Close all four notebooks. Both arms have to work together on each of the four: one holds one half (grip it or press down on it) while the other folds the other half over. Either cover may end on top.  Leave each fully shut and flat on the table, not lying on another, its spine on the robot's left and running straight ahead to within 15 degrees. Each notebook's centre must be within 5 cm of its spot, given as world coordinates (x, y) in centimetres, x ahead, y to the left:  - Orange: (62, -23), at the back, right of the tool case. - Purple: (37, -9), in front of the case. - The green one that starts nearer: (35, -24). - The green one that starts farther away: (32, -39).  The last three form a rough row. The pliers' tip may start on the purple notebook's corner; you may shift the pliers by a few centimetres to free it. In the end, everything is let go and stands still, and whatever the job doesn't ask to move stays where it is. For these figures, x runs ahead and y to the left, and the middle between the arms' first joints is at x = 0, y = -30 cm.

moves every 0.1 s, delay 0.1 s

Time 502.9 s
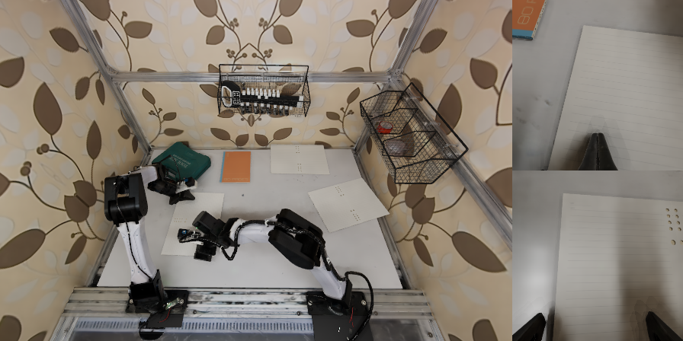C550 R445715334439578513506488599091 L430718387568573507510500401000

R503511497 L496512496
R503511497 L496512496
R503510497 L496512496
R502506497 L496512497
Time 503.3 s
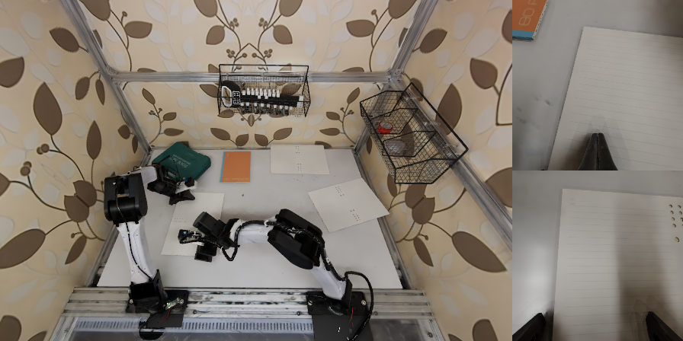C550 R445717333440579513506489599091 L430718387569572508510500401000

R501503498 L496512497
R502504498 L497511497498500503500
R502503499 L497511497498500503500
R502503499 L497511497498500503500
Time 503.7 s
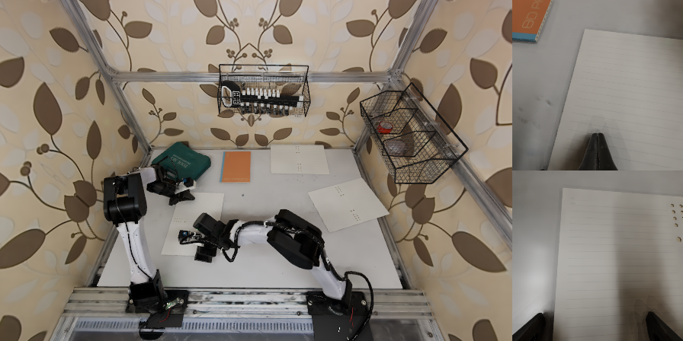C550 R445717333439578513506488599091 L430718387571570509511501401000

R502503499 L497511497498500503500
R502503499 L497511497498500504500
R502503499 L497511497498500504500
R502503499 L497511497498500504500
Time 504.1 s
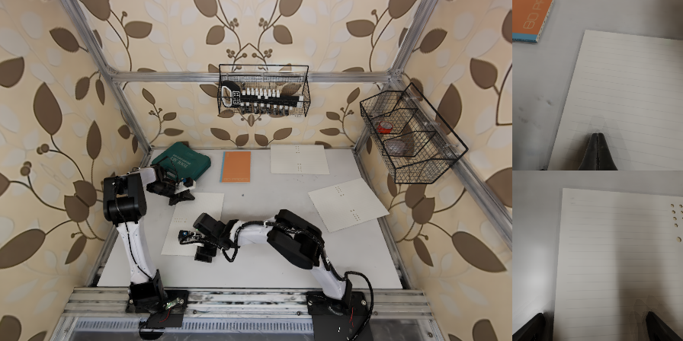C550 R445717333439578513506488599091 L430718387572569509511501401000

R502503499 L497511497498500504500
R502503499 L497511497498500504500
R502503499 L497511497498501505500
R501502503 L496511498498501505500
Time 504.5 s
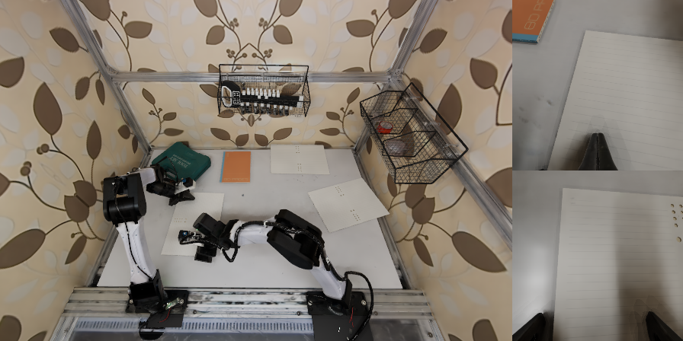C550 R445717333439578513506488599091 L430718388572569509512501401000

R500500507 L495510499498501505500
R500500511 L495510499498501505500
R500500514 L495510499498501505500
R501499515 L495510499498501505500
R501499517 L495510499498501505500
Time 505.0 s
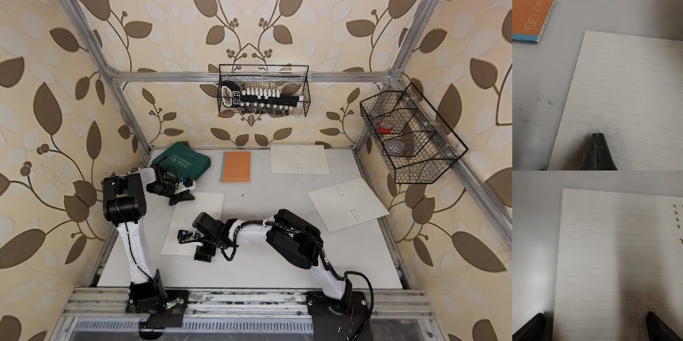C550 R444717333440579511505490599091 L430718388572569509511501401000

R502499516 L495510499498501505500
R502498518 L495510499498501505500
R502497519503502500500 L495510499498500505500
R502496519503502499500 L495510499498500505500
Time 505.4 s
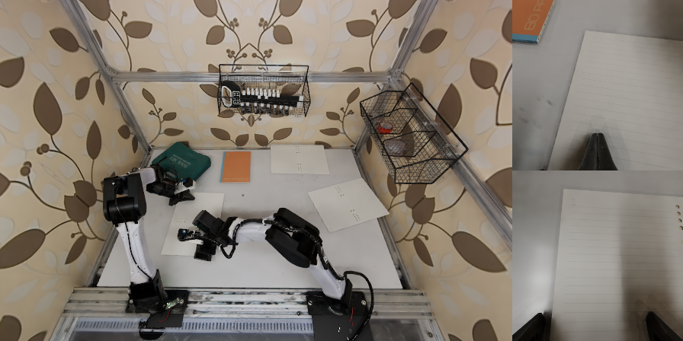C550 R444718334439579509503492600091 L430718388572569509511502401000

R503496518503502500500 L495511500498500505500
R503495516503502500500 L495510501498500505500
R503494515503502500500 L495510502498500505500
R503494515503502500500 L495510503498500505500
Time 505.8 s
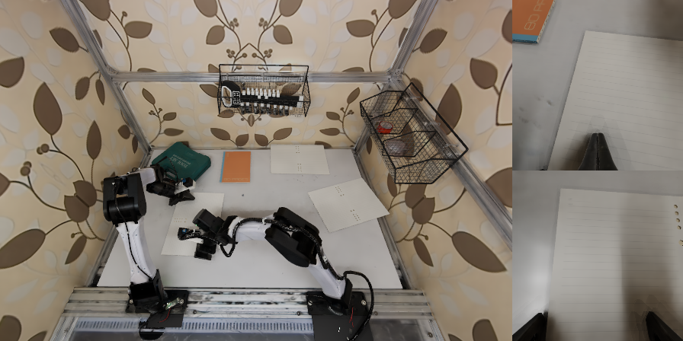C550 R444718335440579509503492600091 L430718388572569509511501401000

R503493515503502500500 L495510504498500505500
R503492515503502500500 L495510505498500505500
R503491515503502500500 L495511506498500505500
R502491515503502500500 L495510505499501506500
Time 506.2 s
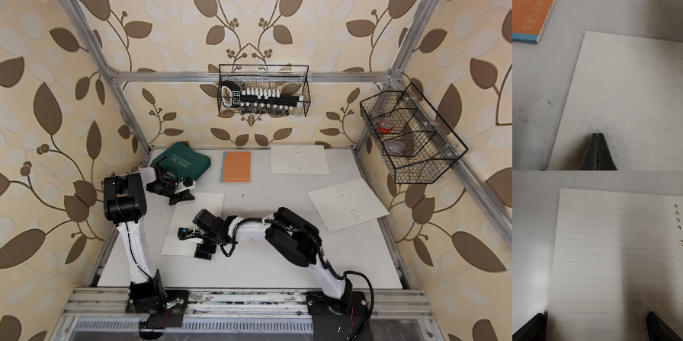C550 R444718335440579509503492600091 L430718388573568508511500401000

R502491515503502500500 L495510504499501506500
R502491515503502500500 L495510504500501506500
R501491514503502501500 L495511504500501506500
R501491514503502501500 L495510505501501506500
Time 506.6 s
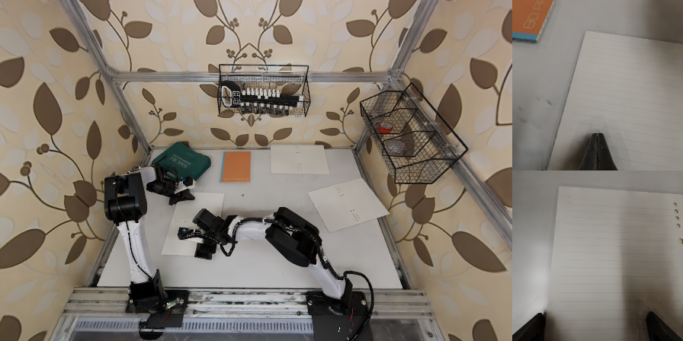C550 R445718335441580509503492600091 L430718388573568507511498401000

R500491514503502501500 L495510505501501506500
R500492513503502502500 L495511504501501506500
R498492511503502502500 L495511504500501506500
R497492509503502503500 L495511502500500506500
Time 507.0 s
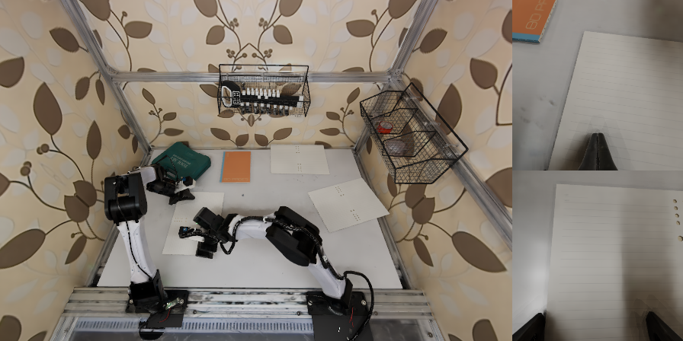C550 R446718336442581508503492600091 L430718388573568508511499401000

R497492509503502503500 L495510502499500506500
R496492508503502503500 L496510501499500506500
R496492507503502503500 L496510501499500506500
R496492507503502503500 L495510500499501506500
R496493507503502503500 L495510500499501506500
R496493507503502503500 L495510500499500506500
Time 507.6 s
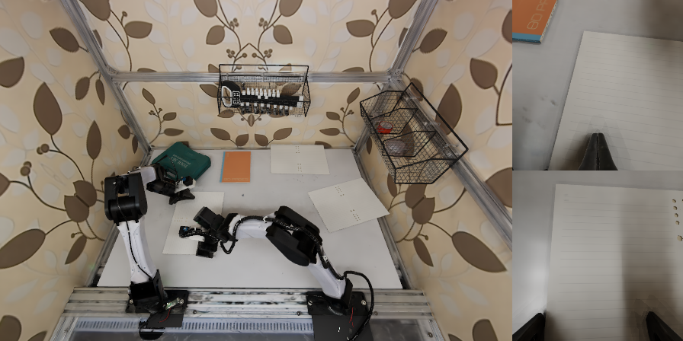C550 R446718337442581509503491600091 L430718389573568508511500401000

R496493506502501503500 L496510500499500506500
R496493504502501502500 L496511499498500505500
R496494503 L496510498498500505500
R496494502 L496511497497500505500
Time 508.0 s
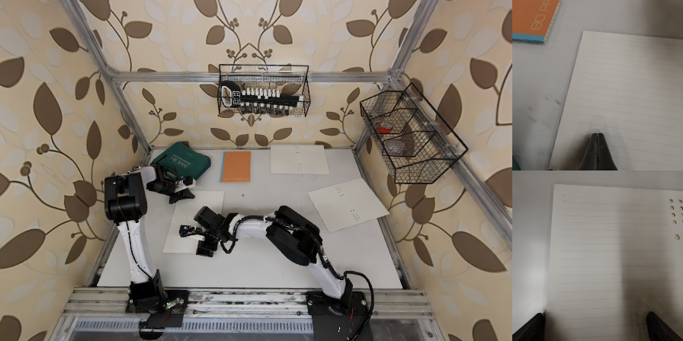C550 R446717338442581511504490599091 L430718390572568510511502401000

R496494501 L497511497497500505500
R496494501 L497510496497500505500
R497495500 L497510495496500505500
R497495500 L497511495496500505500
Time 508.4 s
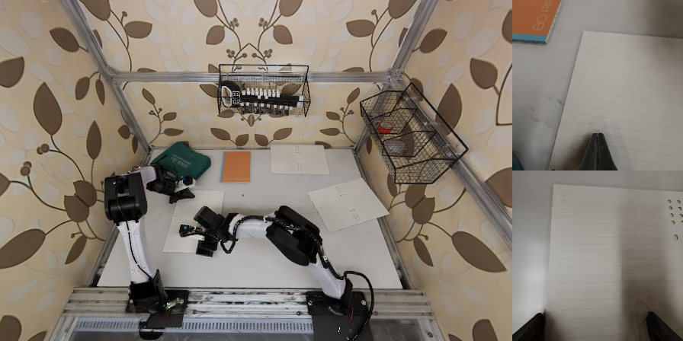C550 R446717338442580512505489599091 L430718390572568510511503401000

R497495499 L497511495496500505500
R497495499 L497510495496500505500
R497496499 L497510495496500505500
R498496499 L497510495496500505500
R498497499 L497511494496500505500
R498497499 L497511494496500505500
R499497499 L497510494495500505500
R499498498 L497511493495500505500
R500498498 L497511493495500505500
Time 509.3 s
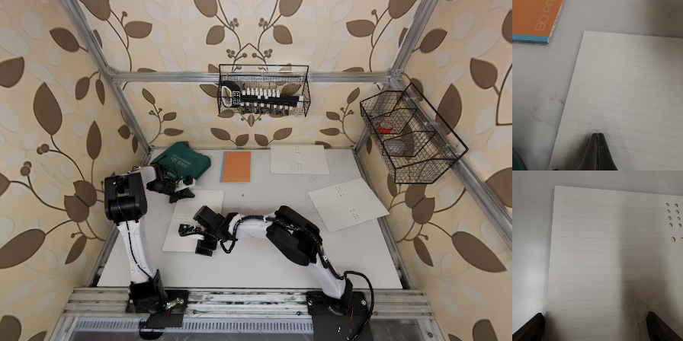C550 R445716339441580512505489599091 L430718391572568511511504401000

R500498498 L497511493495500505500
R500499498 L497511493495500505500
R500500498 L497511493495500505500
R500501498 L497511493495500505500
R500501498 L497511492495500505500
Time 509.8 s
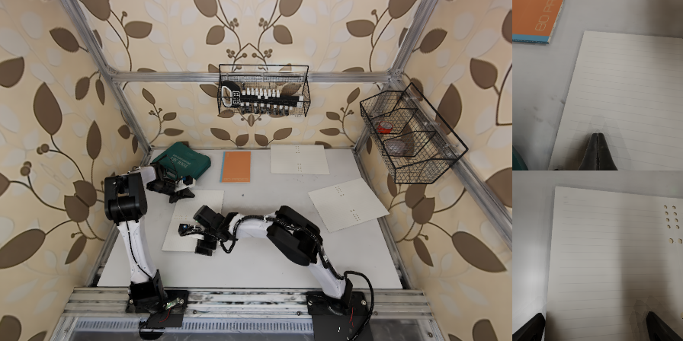C550 R445716339440579512505488599091 L430718391572569511511504401000

R501501498 L497511492495500505500
R501501498 L497511492495500505500
R501500499 L497511493495500505500
R501500500 L496511493495500505500
R501499500 L495511493495500505500
R501498500 L494511493495500505500
R501496500 L494511493494500505500
R501495500501499500500 L495511493494500505500
R502490500503499499500 L495511492494500505500
R503486501504499498500 L495511492494500504500
R504484501506499497500 L495511491494500504500
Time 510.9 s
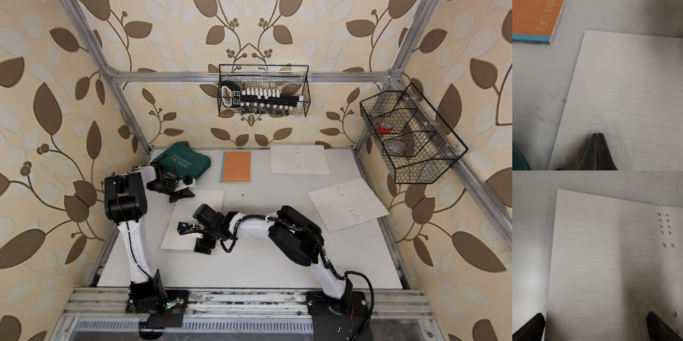C550 R444712339439578514505487599091 L430718391572569511511505401000

R504483501509499496500 L495511491494500504500
R506485501511500495500 L496511491494500504500
R507489501512500494500 L496511491494500504500
R508492500512499493500 L496511490494500504500
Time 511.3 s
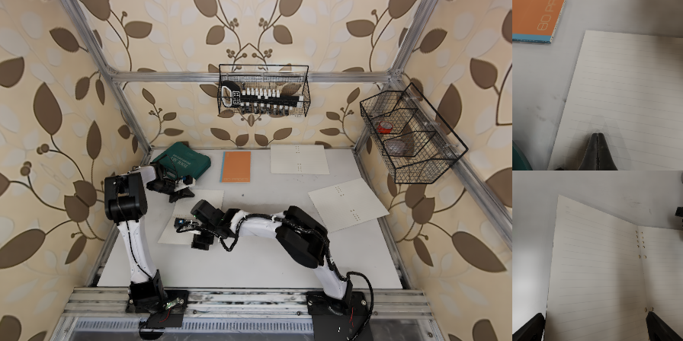C550 R443703341436574521507478597091 L429718392572569512511505401000

R508495499512499492500 L496511490494500504500
R508498498513498491500 L496511491494500504500
R508499497514498491500 L496511491494500504500
R508502497515498490500 L496511490494500504500
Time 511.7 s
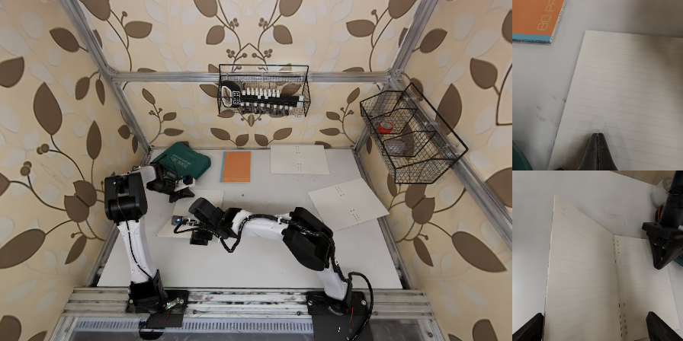C550 R443695345437569534509463593091 L429718392572569512511505401000

R508506493514497490500 L496511490494500504500
R507511489510496490500 L496511490494500504500
R508520485509496490483 L496511490494500504500
R508528482509496489483 L496511490494500504500
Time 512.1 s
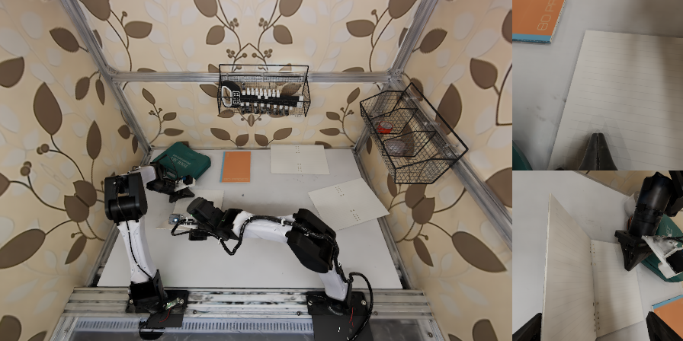C550 R443688349438562547512448584088 L429718392572569512511505401000

R508534480510496489470 L496511491494500504500
R507535480510496489479 L496511490494500504500
R506533482511496490469 L496511490494500504500
R506531484511496490479 L496511490494500504500
